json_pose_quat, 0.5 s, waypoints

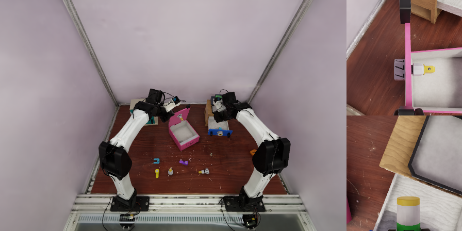R 448 -214 180, 49 12 -86, 26 -97 1, 20. L 428 80 251, 47 -54 -70, -86 -47 -21, 12. Camera -112 59 873, 64 1 -77, 0 -100 -2
{"right": {"position": [0.448, -0.214, 0.180], "rotation": [0.030, -0.957, -0.126, -0.261], "gripper": 0.020}, "left": {"position": [0.428, 0.080, 0.251], "rotation": [0.110, 0.773, -0.501, 0.375], "gripper": 0.012}}

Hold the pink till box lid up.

{"right": {"position": [0.426, -0.173, 0.171], "rotation": [0.105, -0.972, 0.001, -0.209], "gripper": 0.000}, "left": {"position": [0.427, 0.079, 0.251], "gripper": 0.000}}
